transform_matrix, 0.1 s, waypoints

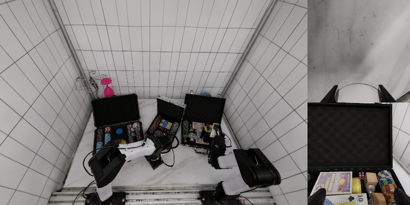R 364 -337 109, 95 -24 -21, -23 -97 4, 93. L 179 54 41, -1 0 -100, -82 -57 1, 54. Camera -100 76 877, 68 -3 -73, -2 -100 2
right matrix: 0.215 -0.234 0.948 0.364 -0.012 -0.971 -0.237 -0.337 0.976 0.040 -0.212 0.109; gripper: 0.093
left matrix: 0.567 -0.824 -0.012 0.179 -0.824 -0.567 -0.001 0.054 -0.006 0.010 -1.000 0.041; gripper: 0.054

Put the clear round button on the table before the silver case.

left matrix: 0.573 -0.820 -0.002 0.177 -0.820 -0.573 -0.001 0.050 0.000 0.003 -1.000 0.017; gripper: 0.043
